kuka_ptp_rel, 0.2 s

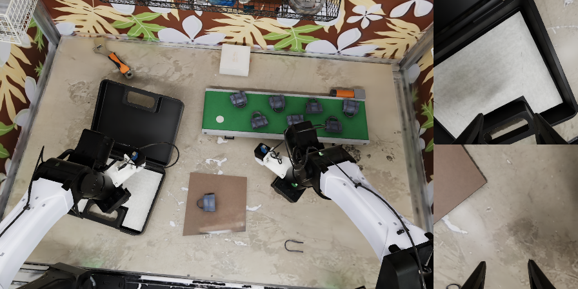R joints 21 96 63 -49 -5 -34, 290 -168 69, 9 14 -99, 83 -56 -1, 47. L joints -11 76 47 -52 5 31, 230 247 82, 12 -11 -99, -68 -74 0, 55. Camera 62 -3 875, 37 2 -93, 8 -100 1

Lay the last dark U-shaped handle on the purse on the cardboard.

R: PTP_REL {A1 0.07, A2 -4.80, A3 -6.19, A4 0.23, A5 -0.27, A6 -5.35}
R: GRIP(46.5)
L: PTP_REL {A1 7.03, A2 -1.80, A3 -0.69, A4 -0.63, A5 0.76, A6 2.25}
L: GRIP(53.9)
